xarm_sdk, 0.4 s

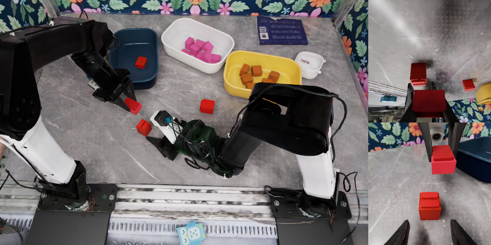R 189 114 39, 47 82 -32, 87 -50 -1, 54. L 251 189 92, -18 -44 -88, 87 -49 7, 31. Camera -133 20 693, 48 2 -88, 3 -100 0
right.set_servo_cartesian([189.0, 114.5, 38.6, -179.1, -71.2, 59.5])
right.set_gripper_position(482)
left.set_servo_cartesian([251.1, 189.3, 92.3, 175.5, 28.1, 58.3])
left.set_gripper_position(274)

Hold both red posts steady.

right.set_servo_cartesian([189.0, 114.5, 38.7, -179.1, -71.2, 59.5])
right.set_gripper_position(479)
left.set_servo_cartesian([232.4, 192.4, 88.1, 180.2, 30.2, 60.5])
left.set_gripper_position(167)
